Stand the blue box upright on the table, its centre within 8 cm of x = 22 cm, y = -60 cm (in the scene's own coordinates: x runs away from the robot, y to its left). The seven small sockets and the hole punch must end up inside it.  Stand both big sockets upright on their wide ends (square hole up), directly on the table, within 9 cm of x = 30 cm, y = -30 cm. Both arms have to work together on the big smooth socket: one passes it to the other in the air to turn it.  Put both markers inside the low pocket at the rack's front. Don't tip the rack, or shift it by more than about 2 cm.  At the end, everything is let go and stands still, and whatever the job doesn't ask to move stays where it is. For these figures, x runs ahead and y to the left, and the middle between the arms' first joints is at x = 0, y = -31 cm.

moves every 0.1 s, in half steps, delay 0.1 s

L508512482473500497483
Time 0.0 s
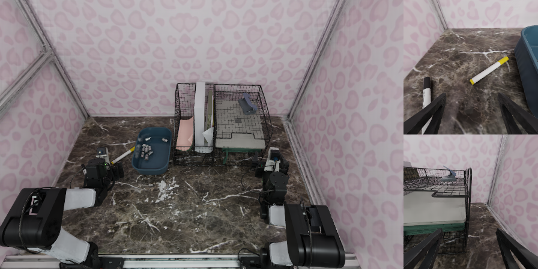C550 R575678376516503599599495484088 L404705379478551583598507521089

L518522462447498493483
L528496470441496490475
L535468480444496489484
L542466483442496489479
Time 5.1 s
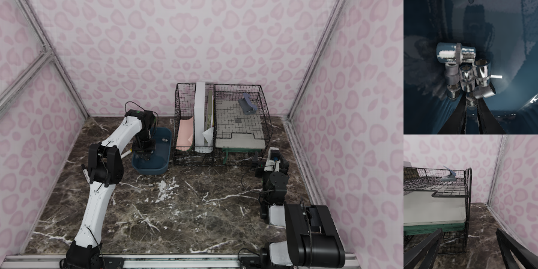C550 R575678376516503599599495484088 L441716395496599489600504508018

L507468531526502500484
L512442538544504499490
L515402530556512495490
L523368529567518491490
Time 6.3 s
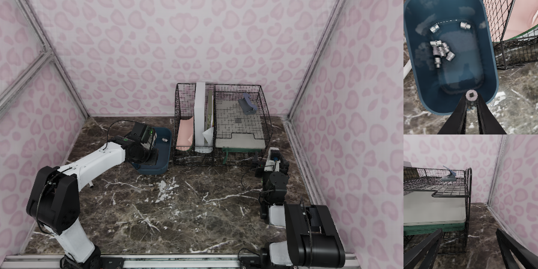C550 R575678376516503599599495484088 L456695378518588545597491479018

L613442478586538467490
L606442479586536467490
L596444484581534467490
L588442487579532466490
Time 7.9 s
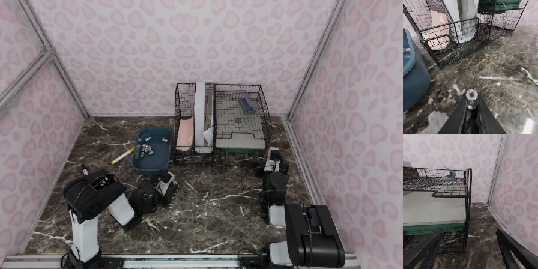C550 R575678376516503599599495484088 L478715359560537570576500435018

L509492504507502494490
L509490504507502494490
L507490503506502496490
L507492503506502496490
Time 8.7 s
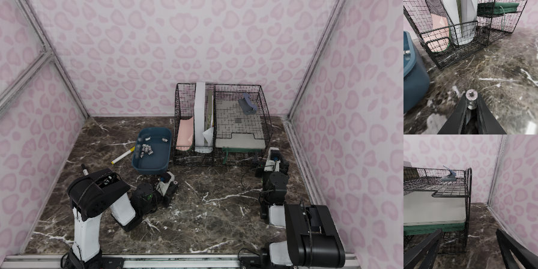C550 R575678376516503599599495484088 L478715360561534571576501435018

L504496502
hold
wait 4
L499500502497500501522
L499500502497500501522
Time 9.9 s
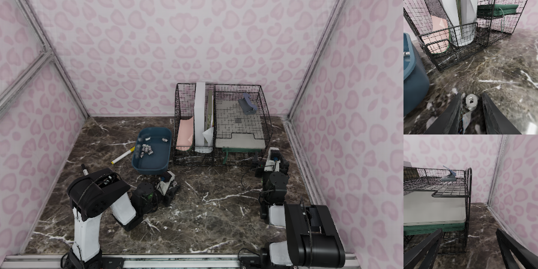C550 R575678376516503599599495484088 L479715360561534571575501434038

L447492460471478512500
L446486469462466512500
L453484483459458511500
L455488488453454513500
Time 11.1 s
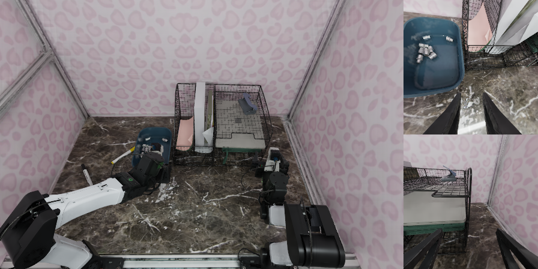C550 R575678376516503599599495484088 L469690367522568570597479490038

L415526523434428513500
L418520520436430512500
L421522519441436512500
L426528517442440510500
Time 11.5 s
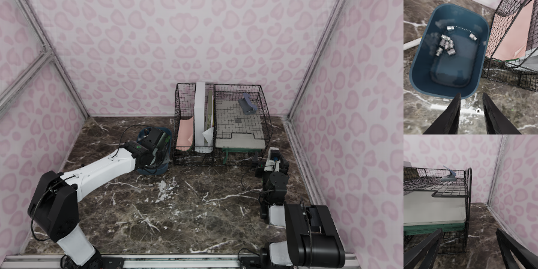C550 R575678376516503599599495484088 L462688378501584554594481528038

L430538516443444511500
L431546519444446509500
L434556522449452507500
L435562525454458507500
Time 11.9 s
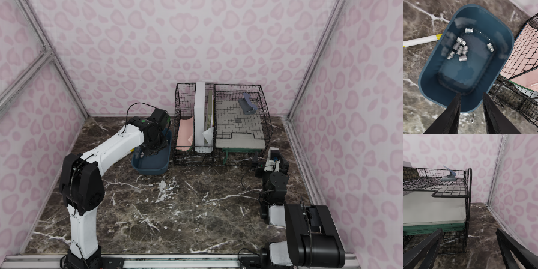C550 R575678376516503599599495484088 L456690390489593536583489554038

L448556521465468507500
L460546518475478507500
L473532493480486507500
L479520478482492506500
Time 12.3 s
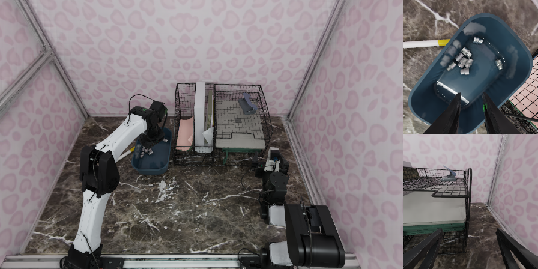C550 R575678376516503599599495484088 L450696400486596525575494566038

L481516473484492506500
L480516474486494507500
L481514479486494507500
L481514479488494508500
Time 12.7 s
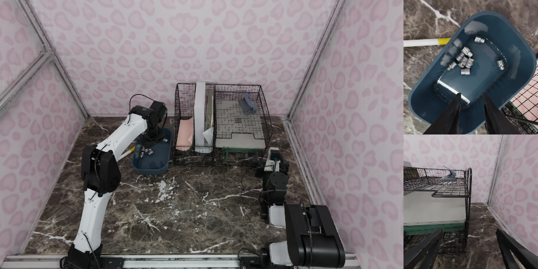C550 R575678376516503599599495484088 L450696400486596523574495567038

L484514482489494506500
L485514485491496505500
L489510491494498504500
L493506495
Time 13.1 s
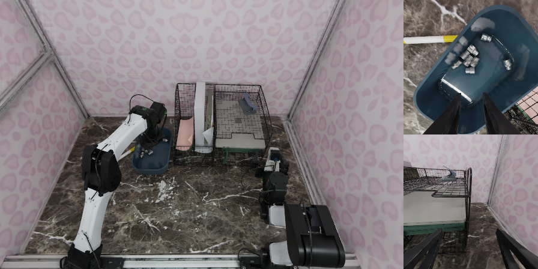C550 R575678376516503599599495484088 L449697398484597518572499569038

L496504498
hold
hold
hold
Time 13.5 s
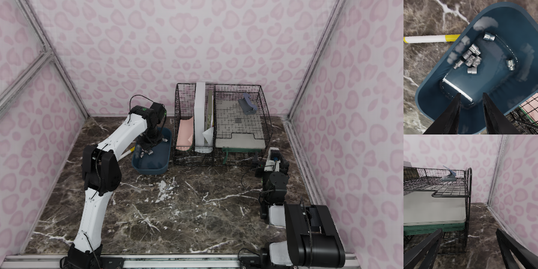C550 R575678376516503599599495484088 L448698397483597517572500569038

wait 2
L499520517506500500500
L497540533509500499500
L492562534509500499500
L490572535507500499500
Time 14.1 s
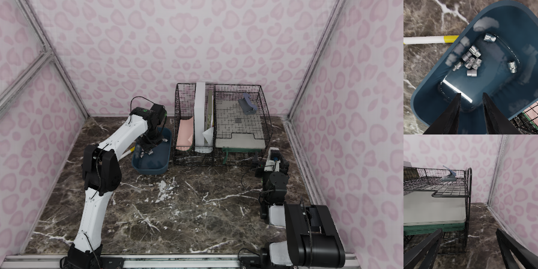C550 R575678376516503599599495484088 L447701398482597518572500570038

L489568526
L493558523503502499500
L496540514
L498530510500504500500
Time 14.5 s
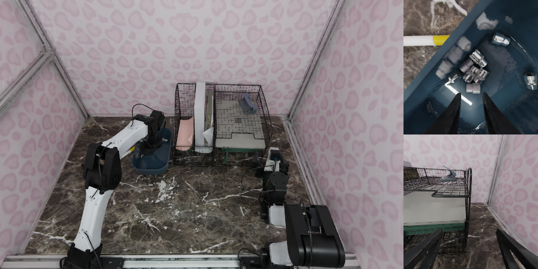C550 R575678376516503599599495484088 L445712400482597517571501571038

L498516504
L500508504
L500504504
L500502504
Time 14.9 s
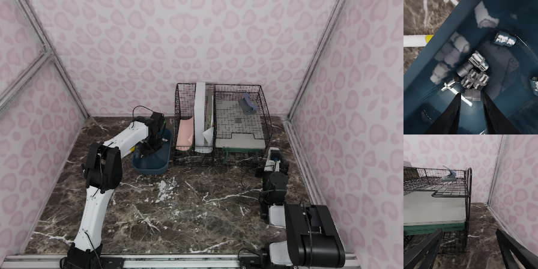C550 R575678376516503599599495484088 L445715401481597517571501570038

L500502504
L500502504
L500502504
hold
hold
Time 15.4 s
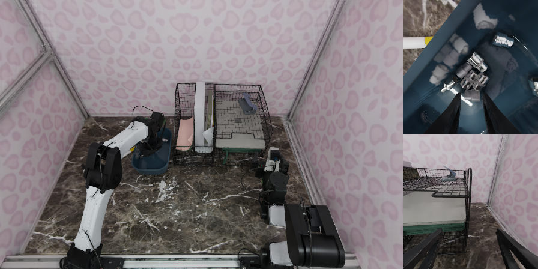C550 R575678376516503599599495484088 L445715401482597518572501570038

hold
hold
hold
L501500498500498500462
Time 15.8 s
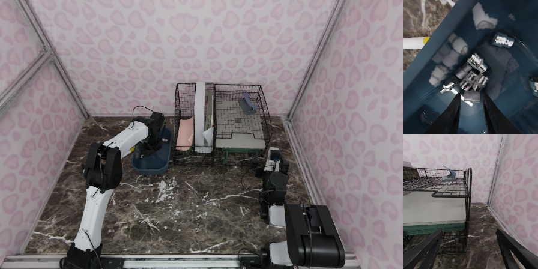C550 R575678376516503599599495484088 L445715401482597518572501569038

L501500498500498500462
L500500494498498499478
L498502490496500500478
L510472482496506498478
L523442475495512496490
L549396471504540484490
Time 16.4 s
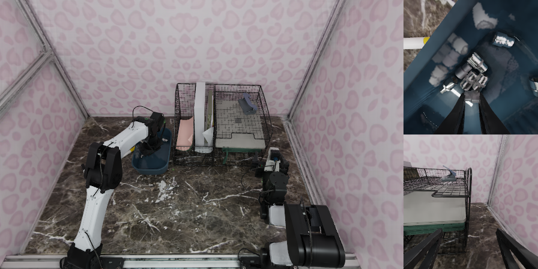C550 R575678376516503599599495484088 L444715401481597517572502569024

L571348469516566472490
L592324467537594463490
L603318467552612459490
R493512501496496500500 L598350463559620462490
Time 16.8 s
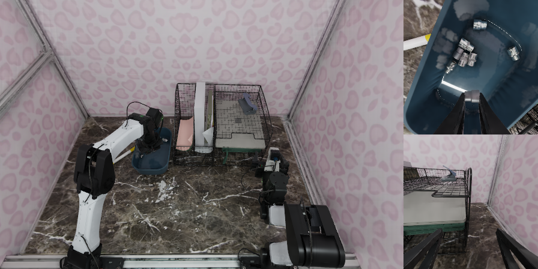C550 R575678376516503599599495484088 L450701395496597523588493546024

R487524501489492500500 L594382468565622464490
R459538485477470503500 L588410465569622470490
R433548468465450507500 L588412465573620470490
R408530446463430511490 L587404469584618470490
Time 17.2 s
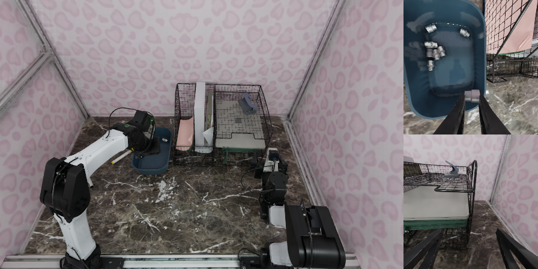C550 R573681375510509599599495490088 L459691385527590536596475490024

R389522434462418512490 L587396469593616470490
R380518434461412510488 L581398467601610471490
R377512442461410510493 L577398465607606473490
R376500450464410509489 L575402462613604474490
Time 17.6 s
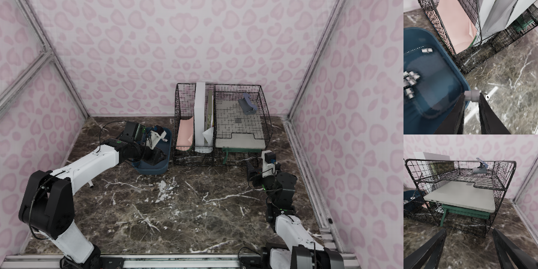C550 R560679367475520595597500525074 L467687377556573539574477437024

R375494452468410508493 L572400458617600473490
R376494450468410508490 L569402455623596471490
R376498448466410508493 L567402450625594470490
R378496444466410509490 L564404445630590470490
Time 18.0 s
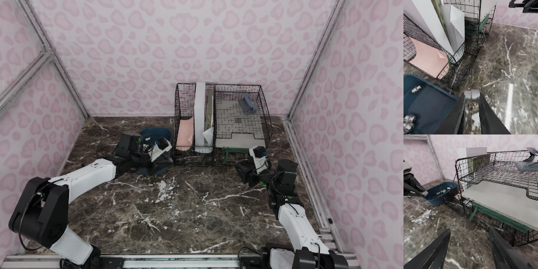C550 R543676364440530574579509561060 L475686370578552535537506407024

R381494442466410509493 L562406441632586469490
R387490439465412511489 L559418436632582471490
R390488437465414511493 L556430434629580472490
R388484447469418513490 L551448435617574473490
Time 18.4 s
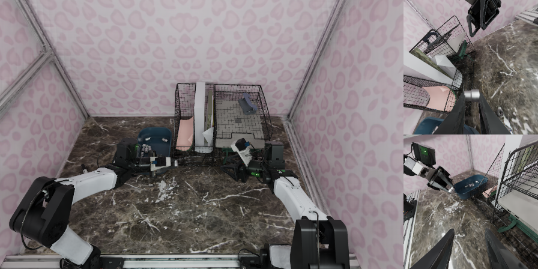C550 R526674360415538537547522586047 L481680364593528524506552415024

R386480457471424512493 L548460433607568473490
R387490470478442510494 L539466438588558476490
R390496478483458510500 L535472443574550479490
R417506470486474507500 L526472454553538483490
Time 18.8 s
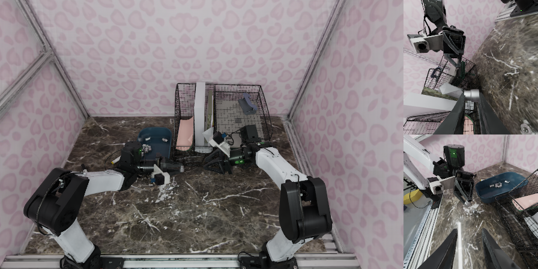C550 R507673358407538501514531594037 L487680358599514506491583445024

R440506473489486506500 L519474465536528487490
R468500482491494505500 L513472473524520490490
R485498489491498505500 L512472477516516492490
R495498491492498503500 L511472479514514493490
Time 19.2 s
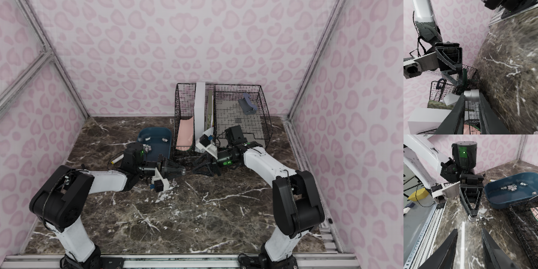C550 R498675356407537493505533594037 L489680356599511499489590458023

R496500490492498503500 L510472480512514492490
R496500488492498503500 L510472482509514493490
R497500486490498502500 L510472482509512493490
R497500486492496503500 L508474486508510492490
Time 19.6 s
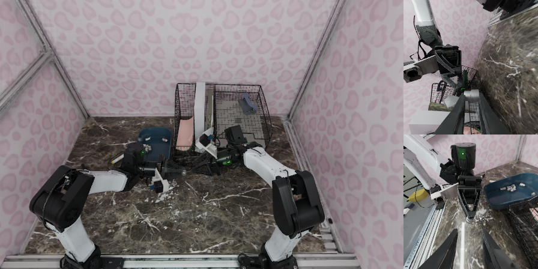C550 R498675356407536493506534594037 L489680355599510497489591460024

R498498488495496502500 L506480492507506494490
R498498490495496502500 L502484496504504495490
R499500493 L501490498
L500492500
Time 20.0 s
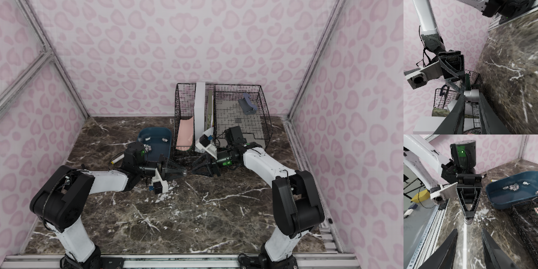C550 R497675355407535491505536593037 L490678353599508493490593464024

hold
hold
hold
hold
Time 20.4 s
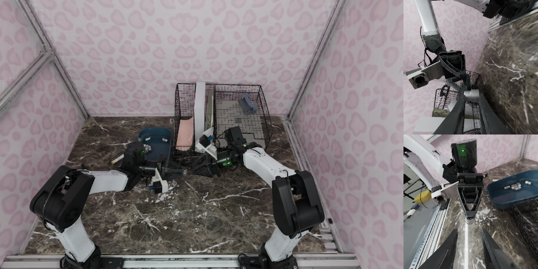C550 R497674354407535490504538592037 L490677353599507492490593463024

R500500504
hold
hold
R500496504
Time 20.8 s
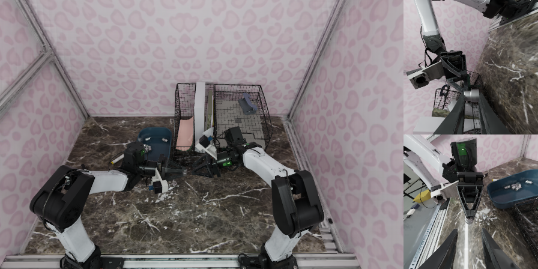C550 R497675354407535490504538593037 L490677353599507493490592463024

R500496504
R500496504
hold
hold
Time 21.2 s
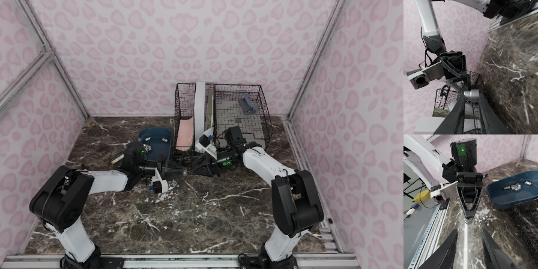C550 R497674354407535490504537593037 L490677353599507493491593463024

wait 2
R478506500502504501500
R457512499504506502500
R453522489500504500500
R459524485499502497500
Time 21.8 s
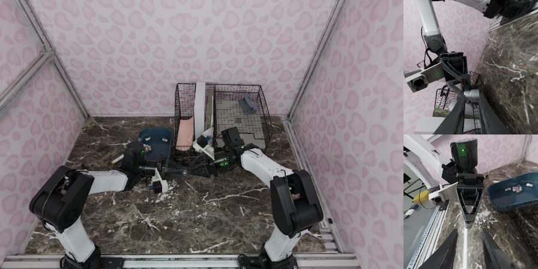C550 R494676353406534489502537593037 L490677353599507493491593464024

R478512495
R490508502501506498500
R498510504499506497500
R501510503500506496500
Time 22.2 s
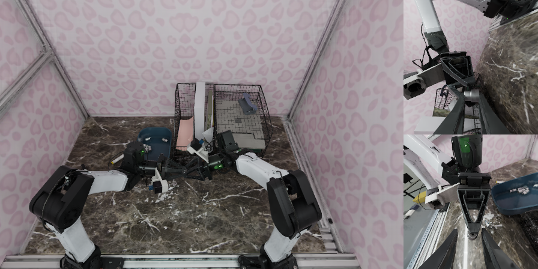C550 R490677352406533488501537593037 L490677353599507493491593463024

R502512501500506496500
R502512501500504496500
R501508498
hold
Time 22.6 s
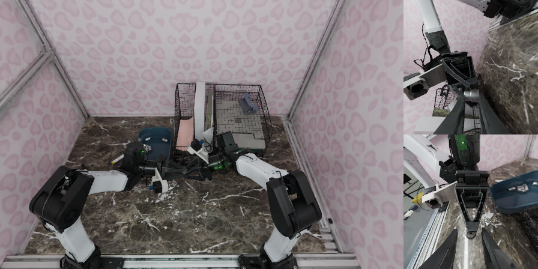C550 R490678352407534489503537593037 L490677353599507493491593463024

hold
hold
R501496498
R501494498
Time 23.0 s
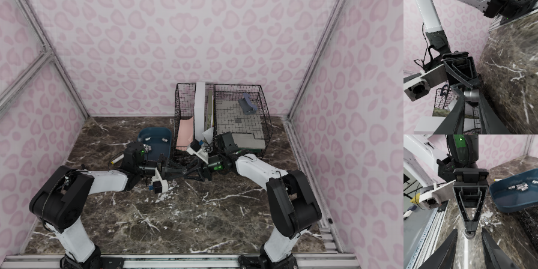C550 R490679352407535490504538593037 L490677353599507493491593463024

R501494498
R500494500
R500496500
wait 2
R502496501
R504496502
R504496502
R504496502
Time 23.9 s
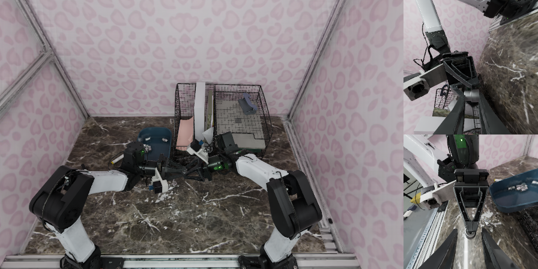C550 R490678352407535490504538593037 L490677353599507493491593463024

R504496502500500500464
R503496503502500501464
R503494503502500501484
R501494503502500501484
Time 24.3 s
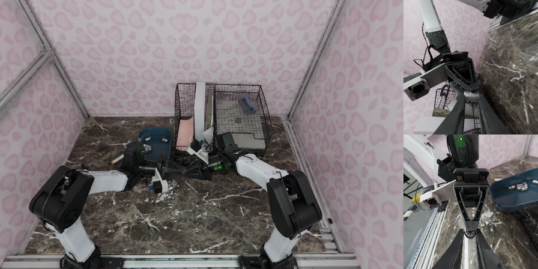C550 R490678352407535490504538592018 L490677353599507493491593463024

R502494501502500501484
R502494501
R500494500
R500496500
R499496502
R499496502
R499496502
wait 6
L500502500499500502522
L500502500499500502522
L500504496499502502519
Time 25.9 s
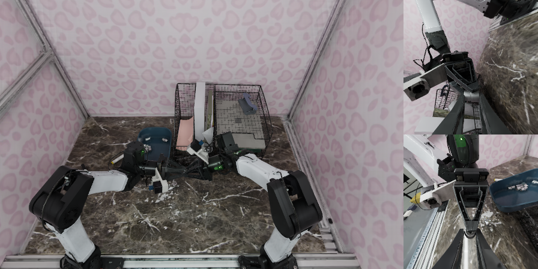C550 R490678352407535490504537593018 L490677353599507493490593464034

L499504493499504502500
R499506508502502501490 L466504494493504501500
R497504518506506500490 L432504497488502504500
R504522536524524495490 L392508505462484508500
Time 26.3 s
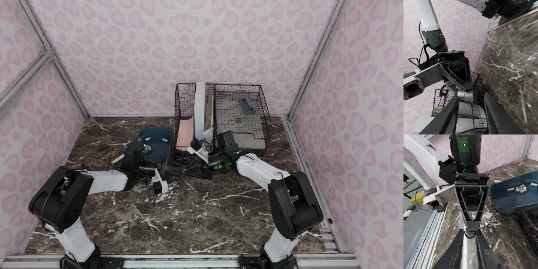C550 R490677352407535491504535593018 L488677353599509493489592463044

R514542554539542490490 L368516505438466513500
R529572555547560485490 L366526498412448517500
R536584563554572484490 L372532494395434519500
R527594555554570486490 L379536495388424518494
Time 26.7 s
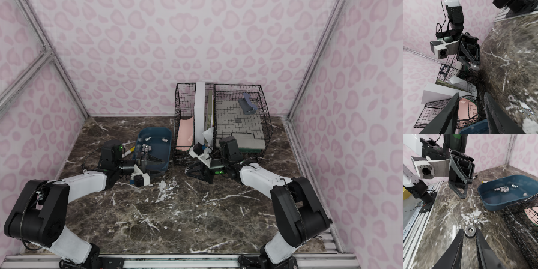C550 R493684356408538512520519596018 L468676358598514512495582442044

R515596547550564489490 L380542497385418517494
R501602535535546493490 L379548499385412510495
R494616526519532495490 L379552499387408507500
R500606515505520493490 L380544502395402502500
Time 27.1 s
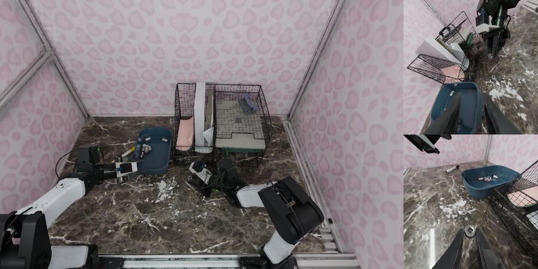C550 R494702357417541538541500591018 L449677359585534541522548415038

R507588503497512492490 L378534505402400500500
R508546501499510497490 L378530505409396499500
R506528500501508498490 L376530506414392499500
R507522499499508497490 L373534503419388496500
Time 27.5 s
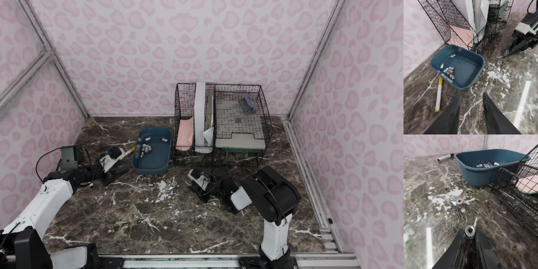C550 R494714358420544540544499590018 L430680361559557557562512423038

R509524495497508497490 L370534500425384497500
R509528493495508496490 L369538502432382497500
R509528493495508496490 L369544502436380497500
R509526493495506496490 L370550504442380499500
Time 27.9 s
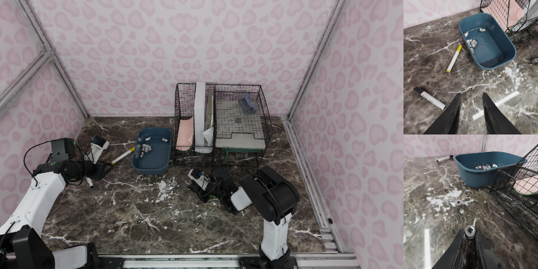C550 R494714358420543542546498589018 L412682363527577558594493466038

R505516498497504497490 L370550504447382502500
R502504501 L371560509455390503500
L372568511461398505500
L382580511470416505500
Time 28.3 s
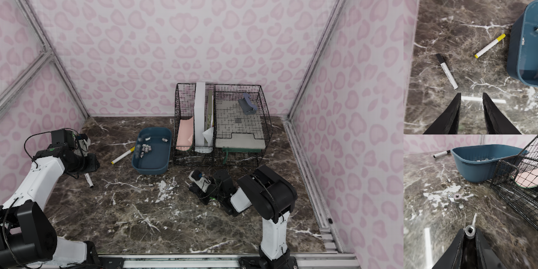C550 R495716358422545543548499588018 L394689366498590543598492520038

L398582511476430505500
L426568506483452504500
L447550508490470504500
L468526508496482505500
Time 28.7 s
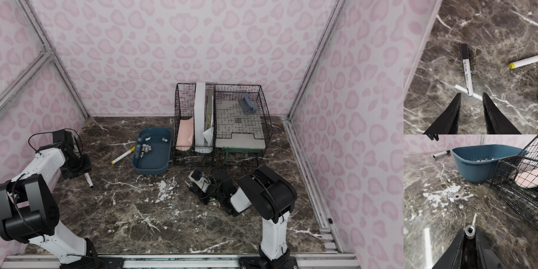C550 R495716358422545543548499588018 L381701367486595526587499550038

L479514509498490504500
L484508506499492502500
L487508505499494502500
L488510504499494502500
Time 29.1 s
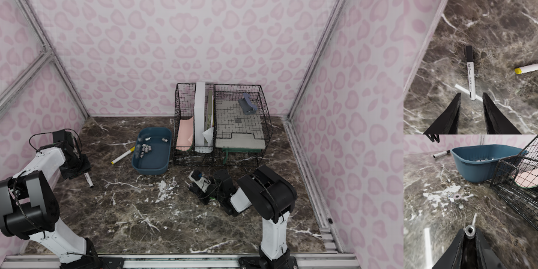C550 R495716358422545543548499588018 L380702367484595525585500553038

L488512502499494502500
L490510502
L493506501
L497504501
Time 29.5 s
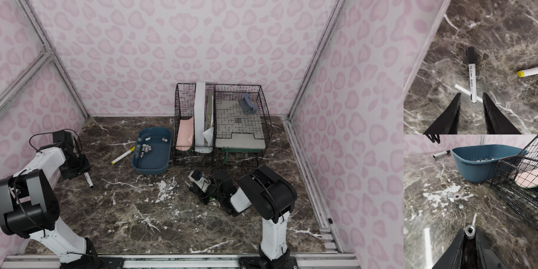C550 R495716358422545543548499588018 L378703368483595525584500555038

hold
hold
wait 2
R500500500500500500522
R500498500499500502522
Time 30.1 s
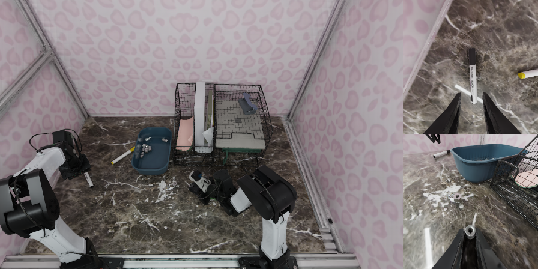C550 R495717358422545543548499588019 L378703368483595525583501555038

R502504496498498499518
R503510493494498498500
R525504478491496490500
R545498465485496483500
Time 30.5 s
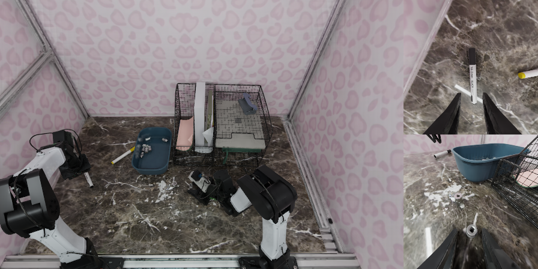C550 R495717357422546542547500588038 L378703368483595525583501555038

R547480461487490473500
R539470464489484463500
R516466476491480453500
R499464491494476448500
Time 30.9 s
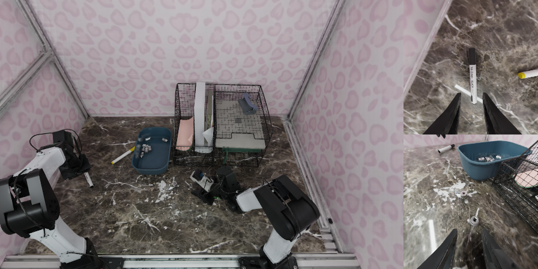C550 R498710354425554537543497590038 L378703368483595525583501555038

R471470501496474442500
R452480506498474438500
R435496510498476438500
R431516514498478438500
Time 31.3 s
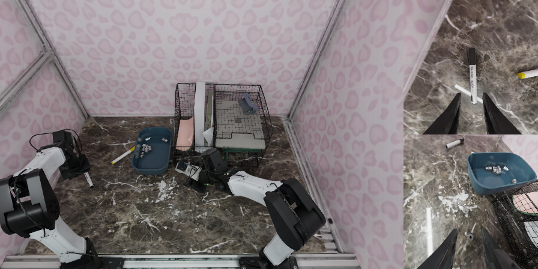C550 R488697357432567530527486595038 L378703368483595525583501555038

R435528516494482441500
R438526518496484446500
R439522520498486454500
R440520518498488458500
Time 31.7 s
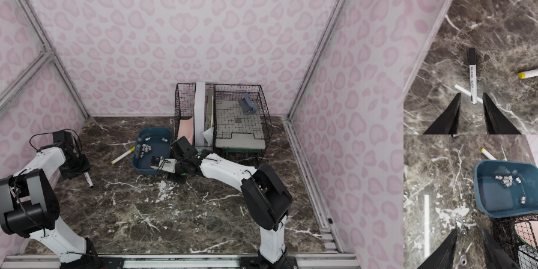C550 R470695362444580523512480597038 L378703368483595525583501555038

R439524520498490464500
R439524520498492469500
R449524518499494476500
R458520517502496484500
